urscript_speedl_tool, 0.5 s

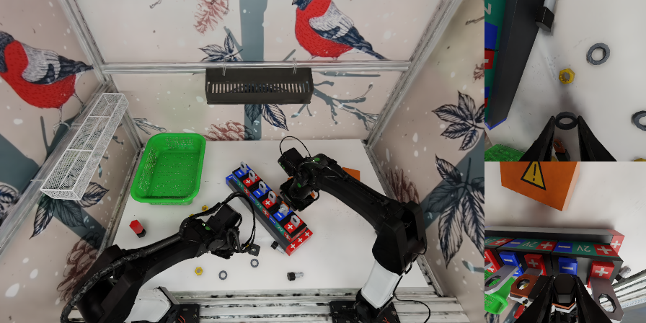R 164 745 426, -12 99 12, 59 17 -79, 26. L -32 830 325, 30 91 28, -29 37 -88, 29. Camera 887, 0 77 64, 100 0 0

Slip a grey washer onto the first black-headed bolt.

speedl(in_tool([0.000, 0.000, 0.000, 0.00, 0.00, 0.00]), a=5) # right
rq_move(255) # right
speedl(in_tool([0.061, -0.040, 0.005, 0.43, 0.37, -0.28]), a=5) # left
rq_move(255) # left
